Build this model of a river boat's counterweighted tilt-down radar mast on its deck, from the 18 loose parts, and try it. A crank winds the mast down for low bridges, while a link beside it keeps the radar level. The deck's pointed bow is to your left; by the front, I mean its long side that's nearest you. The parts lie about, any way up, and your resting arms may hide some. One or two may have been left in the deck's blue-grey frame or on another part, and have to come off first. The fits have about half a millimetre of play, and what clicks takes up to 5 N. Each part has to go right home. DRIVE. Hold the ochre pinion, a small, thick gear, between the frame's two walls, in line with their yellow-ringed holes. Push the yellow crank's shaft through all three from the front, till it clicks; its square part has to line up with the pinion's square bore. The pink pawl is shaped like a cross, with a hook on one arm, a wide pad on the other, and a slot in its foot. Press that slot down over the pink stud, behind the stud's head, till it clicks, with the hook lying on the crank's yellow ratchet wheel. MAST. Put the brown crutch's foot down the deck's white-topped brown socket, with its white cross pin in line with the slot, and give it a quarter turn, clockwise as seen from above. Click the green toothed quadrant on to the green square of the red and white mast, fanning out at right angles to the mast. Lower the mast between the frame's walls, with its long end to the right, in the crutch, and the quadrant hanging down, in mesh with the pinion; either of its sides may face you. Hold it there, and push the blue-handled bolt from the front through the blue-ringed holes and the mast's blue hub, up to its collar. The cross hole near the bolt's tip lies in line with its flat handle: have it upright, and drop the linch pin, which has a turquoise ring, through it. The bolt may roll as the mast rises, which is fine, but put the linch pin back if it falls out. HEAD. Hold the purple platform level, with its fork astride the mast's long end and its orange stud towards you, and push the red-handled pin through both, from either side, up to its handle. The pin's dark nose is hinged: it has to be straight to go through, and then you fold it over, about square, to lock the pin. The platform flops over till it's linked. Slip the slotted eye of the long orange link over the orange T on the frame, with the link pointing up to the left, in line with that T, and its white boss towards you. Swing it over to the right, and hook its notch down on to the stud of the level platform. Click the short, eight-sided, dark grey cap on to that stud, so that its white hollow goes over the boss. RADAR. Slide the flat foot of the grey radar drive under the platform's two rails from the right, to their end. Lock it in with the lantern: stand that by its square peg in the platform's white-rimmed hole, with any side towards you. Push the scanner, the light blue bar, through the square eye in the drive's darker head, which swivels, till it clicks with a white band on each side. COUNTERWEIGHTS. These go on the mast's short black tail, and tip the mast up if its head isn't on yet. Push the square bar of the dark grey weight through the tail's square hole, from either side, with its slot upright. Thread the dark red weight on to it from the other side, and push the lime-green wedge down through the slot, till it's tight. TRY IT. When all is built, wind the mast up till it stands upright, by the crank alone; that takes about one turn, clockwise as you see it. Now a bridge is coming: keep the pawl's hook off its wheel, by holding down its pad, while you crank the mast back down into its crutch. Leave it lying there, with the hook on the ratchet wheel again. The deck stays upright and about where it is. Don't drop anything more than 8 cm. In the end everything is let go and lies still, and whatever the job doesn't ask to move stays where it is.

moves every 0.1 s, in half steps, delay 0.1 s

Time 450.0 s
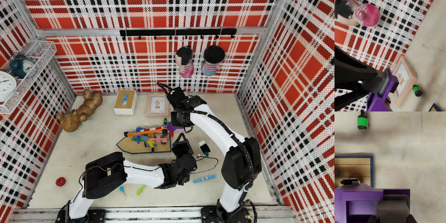C550 R517675376496592539600501507025 L520678358510508599541591488042

R513500497501504494490
R512500498
R510500497
R509500498
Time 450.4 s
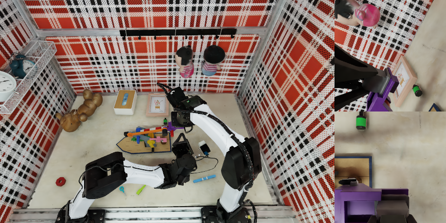C550 R518675376497592539600500507025 L520678358510508599541591488042

R507500496
hold
hold
R493500498
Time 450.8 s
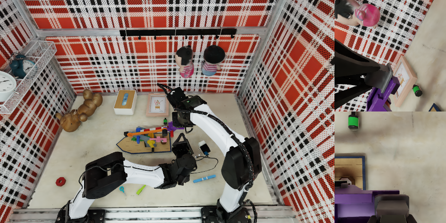C550 R520675376501592539600496506025 L520678358510508599541591488042

R492500499
R492500499
R492500499
R492500499
R492500499
R492500499
R493498498499498506490
R493498498499498508490
R494498499500498510490
R494498499500498510490
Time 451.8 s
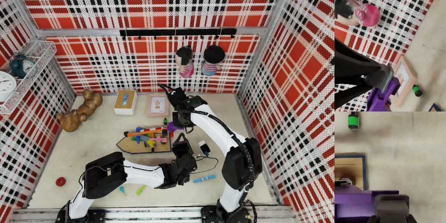C550 R520675375500592539600498505025 L520678358510508599541591488042

R493498501502498509490
R493498501501498507490
R490496500502496506490
R487496500
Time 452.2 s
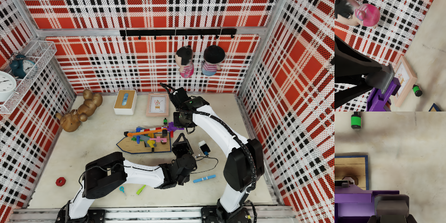C550 R520675375496592539600502505025 L520678358510508599541591488042

R487496500
R487496500
R490496500
R488496502
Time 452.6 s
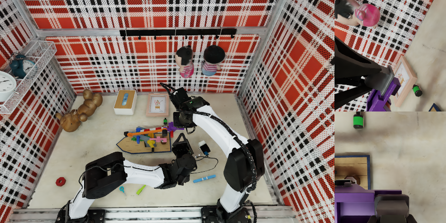C550 R519675375495592539600503505025 L520678358510508599541591488042

R488496502
R486496502
R486496502
R483496501
R483496501
R483496501
R481494503
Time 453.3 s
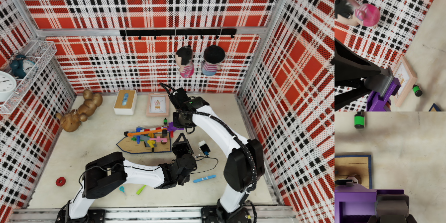C550 R519675375495592539600503505025 L520678358510508599541591488042

R481494503
R481494503
R481494503
R483494504
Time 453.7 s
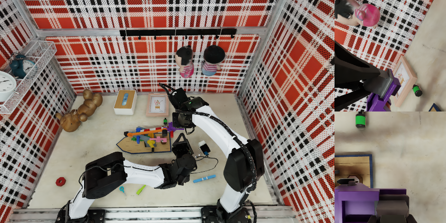C550 R518675374495592539600504505025 L520678358510508599541591488042

R483494504
R483494504
R484494506
R487496506
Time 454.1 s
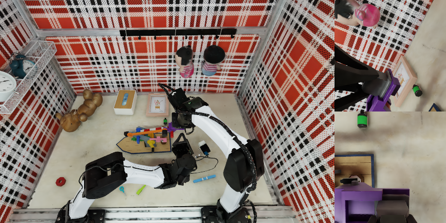C550 R517675374494592539600504505025 L520678358510508599541591488042

R495498507
R497500505
R498498504
hold
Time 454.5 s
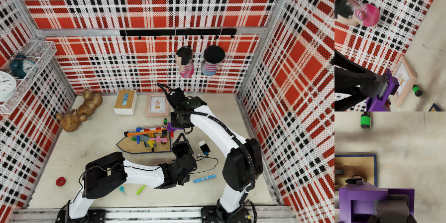C550 R516675374494592539600504506025 L520678358510508599541591488042

hold
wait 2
R498498501
R496498501
R493498501
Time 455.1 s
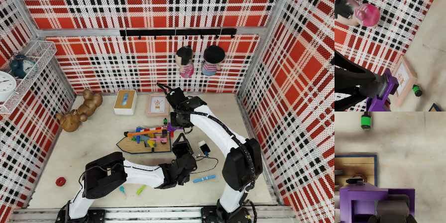C550 R516675375494592539600504506025 L520678358510508599541591488042

R490500500
R490498500
R489498499
R489498499
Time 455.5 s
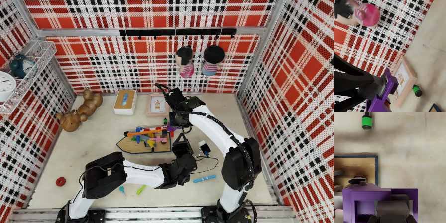C550 R515675375495592540600503506025 L520678358510508599541591488042

R489500499
R486500499
R487500500
R487498500
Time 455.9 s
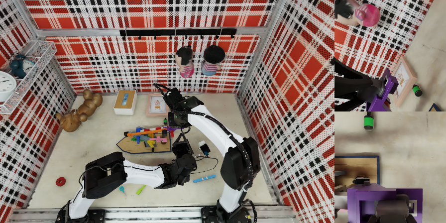C550 R513675375495592540600503506025 L520678358510508599541591488042

R487498500
R489500499
R489500499
R489498499
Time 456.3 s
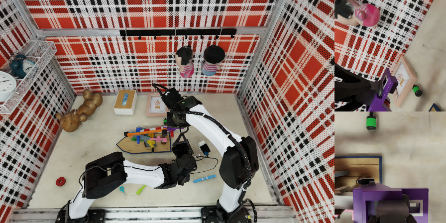C550 R512675375495592540600503506025 L520678358510508599541591488042

R487498500
R489498499
R489500499
R492500499
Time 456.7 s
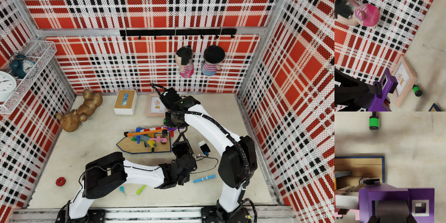C550 R510674375495592540600503506025 L520678358510508599541591488042

R494500499
R494500499
R494500499
R494500499
R494498499
R496500501
R496500501
R496498501
R496500501
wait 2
R500500500500500500520
R500500500500500500520
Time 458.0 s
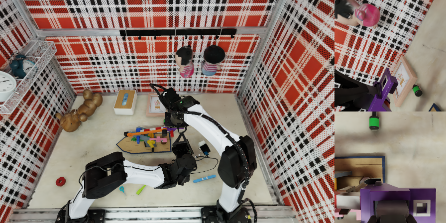C550 R510674375495592540600503506026 L520678358510508599541591488042

R500500500500500500518
R510502500
R513504500
R514504498
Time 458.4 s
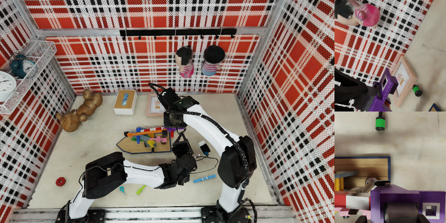C550 R508674375493591540600505507044 L520678358510508599541591488042

R513504500
R512504498
R510504497
R509504498
R509504498
R507502499
R506502501
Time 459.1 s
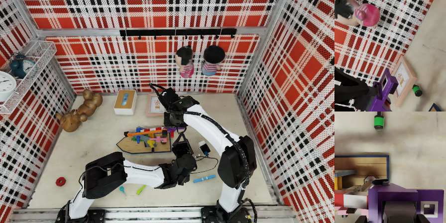C550 R509674374493592539600504506044 L520678358510508599541591488042

hold
hold
hold
hold
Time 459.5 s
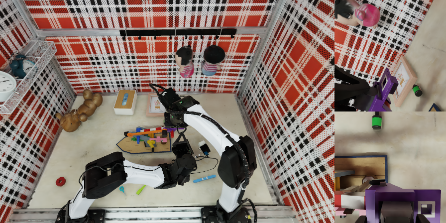C550 R510674374494592539600503506044 L520678358510508599541591488042

R500498497
R499494496
R499488493
R499482493
R499476493
R498470494
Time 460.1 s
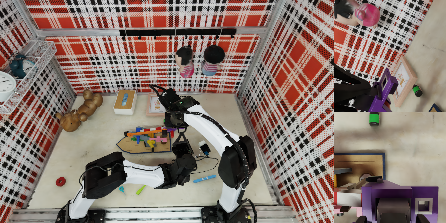C550 R510674373496592538600502506044 L520678358510508599541591488042

R498470494
R498470494
R498472494
R497474497
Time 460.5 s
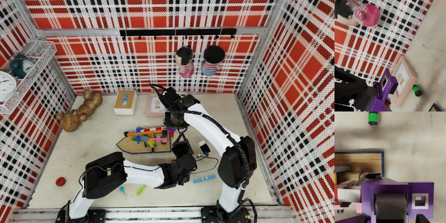C550 R511673373496593537600502506044 L520678358510508599541591488042

R496476498
R494476499505500503500
R494476499505500503500
R494476499505500503500
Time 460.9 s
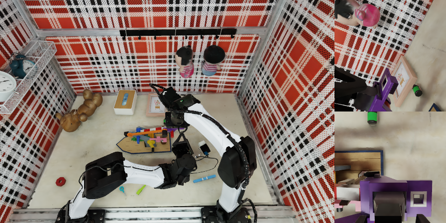C550 R511673373497593537600501506044 L520678358510508599541591488042

R494480499504500505500
R495486497
R496490495
R496492495
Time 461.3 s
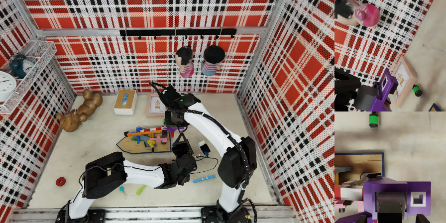C550 R511671373496592538600502506044 L520678358510508599541591488042

R497492497
hold
hold
hold
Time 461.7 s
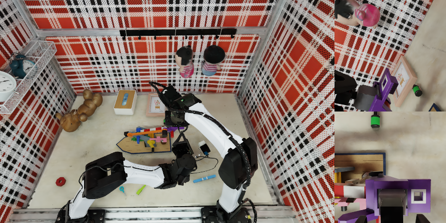C550 R511670373495592539600503506044 L520678358510508599541591488042

hold
R500494497 L498498494
R501486494 L494498489
R501480492 L486496486498500501500
R501476489 L480490483
R504476486 L478480479497500500500
R506476485500498500500 L476466478
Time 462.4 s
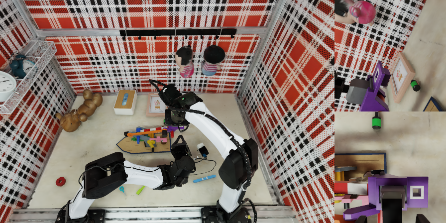C550 R511666372495592540600503506044 L518681357510511599536592486042

R506476485504500502500 L473462480498500494500
R505476488508500504500 L470466483498500494500
R505476491511500507500 L472472485
R507480496514500507500 L472476485497500497500
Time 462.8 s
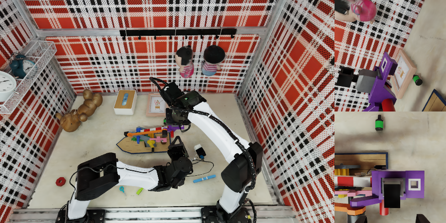C550 R511660370492590543600506506044 L514679354511512599535592485042

R507486502514500507500 L473476483
R505488509515502508500 L473476483497502497500
R503488513518502509500 L473474483497502497500
R502486514519502510500 L472476485
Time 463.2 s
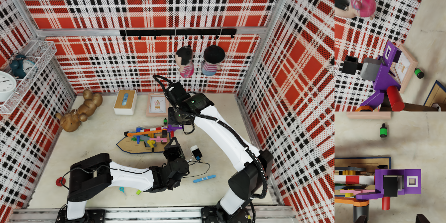C550 R512656368487586549599511507044 L510678353511514598533593483042

R500482518520502512500 L473476486497502497500
R499478524522502511500 L473480486496502498500
R496480529522502511500 L473480486
R494482534522502511500 L471482487495500497500
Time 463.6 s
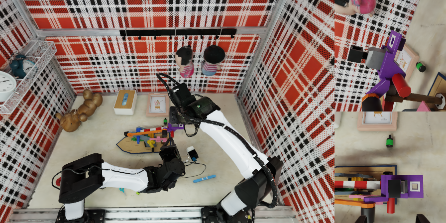C550 R512652369482581556598516508044 L506677351511516598531593482042

R491488539518502509500 L470484489
R489492543516502507500 L471486490496500498500
R488498549511502504500 L468488490
R487506550507502502500 L468486490496500498500
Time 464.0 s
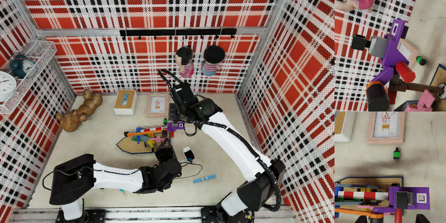C550 R510648372478575562597521509044 L502677350511518598530593479042

R485514551 L468486490
R481518552 L470484491496500495500
R480522551500500497500 L468488493496500495500
R480522551 L468490493495500497500
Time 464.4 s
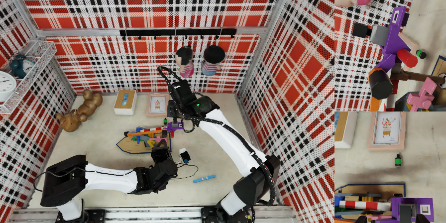C550 R509649376478574563597522508044 L498677348512520597528593477042

R481524549497498497500 L468492493
R484528547 L466492494495500497500
R485530544496498495500 L464494494
R484534540496498495500 L463494497495498497500
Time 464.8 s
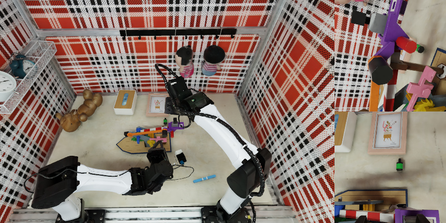C550 R507650381479575563597521507044 L494677347513523597527593475042

R484534540495496494500 L462494498495496497500
R487538537493496495500 L462494498495496497500
R488538536492496494500 L459496498495496497500
R490542535492498494500 L458500496495496497500
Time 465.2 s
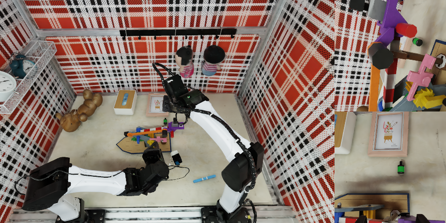C550 R504653386480576562598520506044 L489678346513526596526592472042

R488544533491496492500 L457500499495496497500
R489546530489496493500 L457500499496496495500
R491548530489496493500 L457500499496494495500
R493548529489498493500 L459500498496494495500
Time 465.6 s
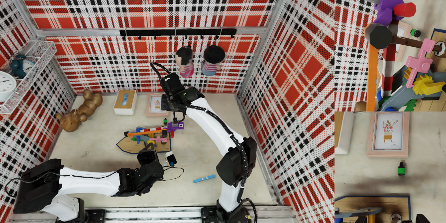C550 R503655389481578559598519506044 L483679345512528595525592470043

R493550526491498492500 L460502499495494494500
R492548528491498492500 L457502499495494494500
R493550526489496493500 L457504499495494494500
R495550528489496493500 L459504498495494494500
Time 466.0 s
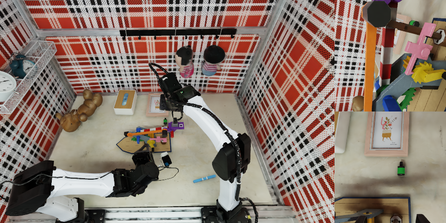C550 R501659392482580557598518505044 L478680344510531595526591468043

R496552527489498493500 L460504499495494494500
R495552525489498493500 L460506499493494495500
R494554524489496493500 L459506498495492494500
R495554525489496493500 L459506498495492494500
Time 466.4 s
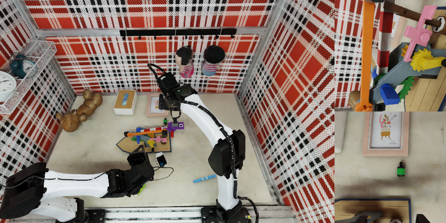C550 R500662394483582555598517505044 L473682344509533594528590465043

R495554525489496493500 L457508499495492494500
R495554525488498492500 L457508499495492494500
R496556524488498492500 L459508498495492494500
R497556521488498492500 L462510498494492492500
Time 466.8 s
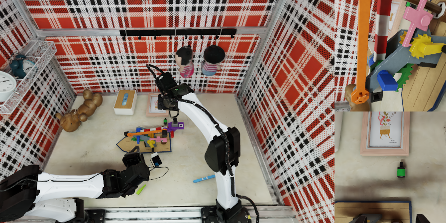C550 R499665396484583553599516505044 L469684343508535593529589464043

R500560518488498492500 L460510499494492492500
R499560521488498492500 L459510498494490492500
R499558521488498492500 L459510498494490492500
R499558521488496495500 L461512496494490492500
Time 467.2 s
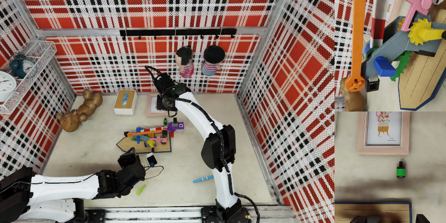C550 R498669398486586550599513504044 L463686342506539592532587462043

R501560520486496493500 L459514498495490494500
R501562517486496493500 L459514498495490494500
R500562518488496492500 L459512498495490491500
R500566516486496493500 L461512496495490491500
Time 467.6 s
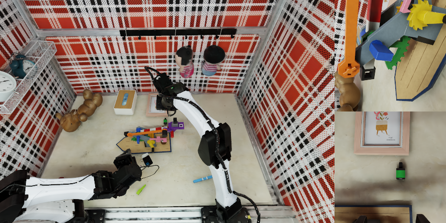C550 R498673400487587548599513504044 L459688342503541591535585460043

R500564516486496493500 L462512498495490491500
R501562517486498493500 L463512497494488492500
R503564516486498493500 L462514498494488492500
R504564515486498493500 L461514496494488489500
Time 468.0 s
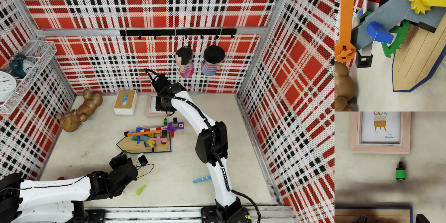C550 R497677402489589545599511503044 L453690341501544590539582459043

R505566512486498493500 L459516495494488489500
R503566513486498493500 L462514495494488489500
R503566513486496493500 L465514495492488491500
R503566513486496493500 L463516497494486492500
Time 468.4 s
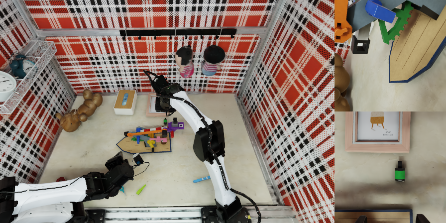C550 R497681403490590542599510503044 L449693341499547589544580459043

R506568511485496492500 L462516495494486492500
R506568511485498492500 L462516495494486492500
R505568509485498492500 L464514494494486489500
R506570508485498492500 L464514494494486489500
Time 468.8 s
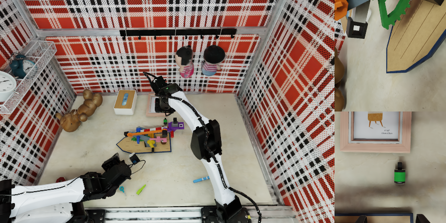C550 R496686404491592539600508502044 L444695340495550587549576458043

R508570506485498492500 L464516494494486489500
R509570505484498493500 L464516494492486491500
R509570505485498494500 L466516494492486491500
R509570505485498494500 L466514494492486491500
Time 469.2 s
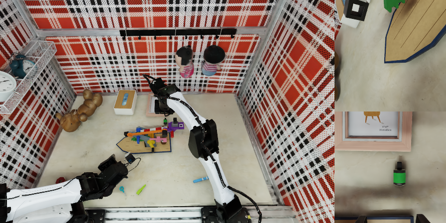C550 R496690405493593536600507502044 L440697340493553584555573459043

R509570505484498493500 L465516493491486489500
R508572504484496493500 L465516493491486489500
R510574502484496493500 L467516491491484489500
R512574498482496491500 L467516491490484491500
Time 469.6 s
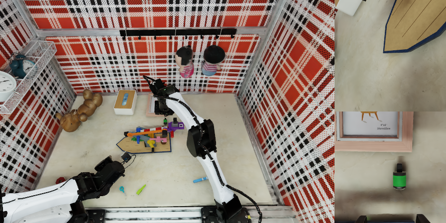C550 R496694406494594534600506502044 L436699339491556582560569459043

R513572500485498492500 L467514491488484489500
R511572501485498492500 L465514490487482487500
R513564497486498493500 L475510492491486489500
R512556498486498493500 L484508493493492495500
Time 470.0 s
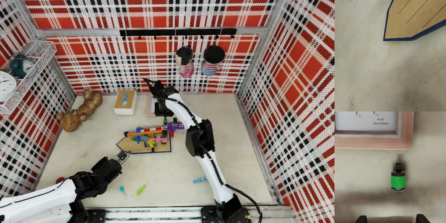C550 R496698406495595531600504502044 L432701338488562578567563461043

R512550498488498495500 L491502495497496497500
R512548498489498496500 L492500496
R513548497489498496500 L492498496
R513548497489498493500 L492498499
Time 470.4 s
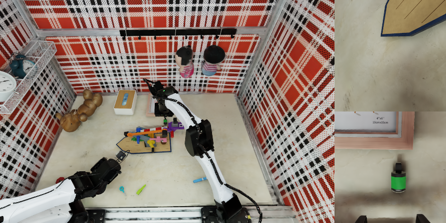C550 R496699406495595530600504502044 L432702338488563577568561460043

R510544497491498495500 L492500499
R506536495493498495500 L494500499
R502516496
hold
